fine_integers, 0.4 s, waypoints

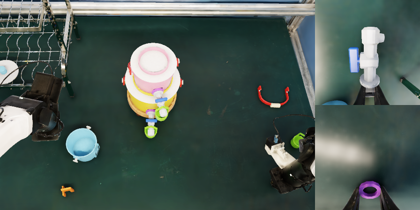R 152 -394 13, -1 0 -100, 28 -96 0, 31. L 326 264 53, 29 15 -95, 95 4 30, 13. Camera -4 4 866, 43 -6 -90, -3 -100 5
15241,-39420,1308,31102,4421,-87,3147,32593,26429,5252,20461,21869,4663,1336

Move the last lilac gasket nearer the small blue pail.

15010,-39237,3526,31325,4445,-148,1778,32593,26429,5252,20461,21869,4663,0
